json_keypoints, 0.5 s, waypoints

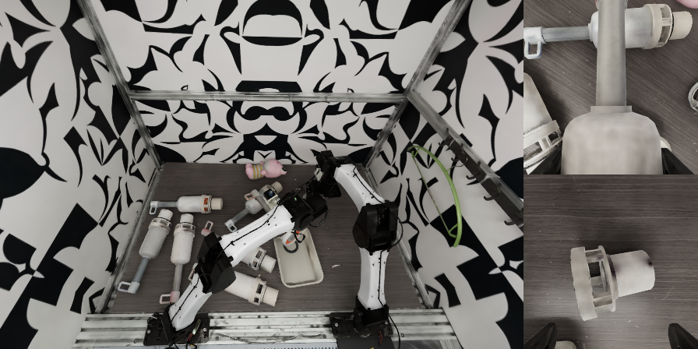R 458 -232 110, 14 1 -99, 1 -100 -1, 87. L 303 -36 184, 48 17 -86, 54 -83 14, 70. Camera -91 66 900, 65 -5 -76, -3 -100 4
{"right": {"points": [441.0, -233.5, 229.1, 456.8, -178.7, 110.7, 458.2, -285.5, 109.7]}, "left": {"points": [244.9, -56.2, 287.5, 327.3, -73.7, 190.7, 278.8, 1.4, 178.1]}}

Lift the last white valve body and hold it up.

{"right": {"points": [440.4, -254.1, 249.5, 449.2, -186.7, 136.9, 477.7, -289.9, 128.6]}, "left": {"points": [198.7, -92.5, 251.8, 275.8, -96.9, 152.1, 235.2, -31.1, 147.9]}}
